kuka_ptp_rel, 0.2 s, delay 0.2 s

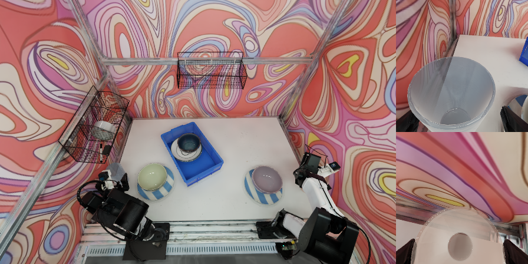R joints -26 62 32 -19 39 36, 197 -519 133, 17 -79 -59, -98 -21 -1, 89. L joints 67 75 10 37 58 23, 232 484 110, 96 12 -25, 12 -99 2, 90. Camera -128 66 890, 64 0 -77, -1 -100 -1

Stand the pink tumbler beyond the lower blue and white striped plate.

R: PTP_REL {A1 -0.57, A2 0.62, A3 -0.30, A4 1.35, A5 -0.51, A6 -0.52}
R: GRIP(89.9)
L: PTP_REL {A1 -1.31, A2 1.16, A3 0.19, A4 1.77, A5 -1.36, A6 -0.95}
L: GRIP(90.2)
